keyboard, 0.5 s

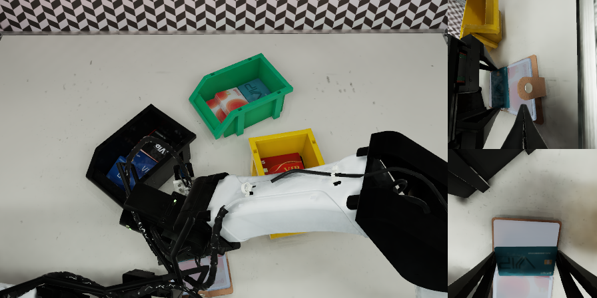R -52 691 308, -8 92 39, 97 -2 23, 85. L -77 694 222, 50 64 58, 6 65 -76, 0. Camera 715, 0 81 58, 100 0 0

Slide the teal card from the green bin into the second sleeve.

R> d1 s3 k1 e1 x7
